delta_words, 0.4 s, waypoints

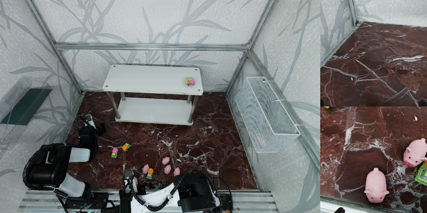R -123 824 161, -11 75 65, 98 -2 19, 61. L -403 796 498, -34 30 89, 94 6 33, 91. Camera 894, 0 78 62, 100 0 0

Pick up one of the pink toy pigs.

R left 4 down 48 away 33 ccw 2 close 1 L right 0
